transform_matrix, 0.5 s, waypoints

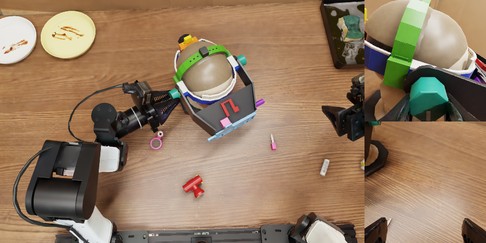R 296 -320 221, 69 33 -65, 43 -90 0, 65. L 357 69 156, 49 -87 -1, -83 -47 31, 28. Camera 36 34 888, 33 1 -94, -3 -100 -3
right matrix: 0.586 0.429 0.688 0.296 0.275 -0.903 0.329 -0.320 0.762 -0.004 -0.647 0.221; gripper: 0.065
left matrix: 0.273 -0.829 0.487 0.357 0.140 -0.467 -0.873 0.069 0.952 0.307 -0.011 0.156; gripper: 0.028

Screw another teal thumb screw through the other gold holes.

right matrix: 0.585 0.430 0.687 0.296 0.275 -0.903 0.330 -0.320 0.763 -0.004 -0.647 0.221; gripper: 0.066
left matrix: -0.549 -0.677 0.491 0.358 -0.319 -0.373 -0.871 0.067 0.773 -0.635 -0.011 0.159; gripper: 0.021
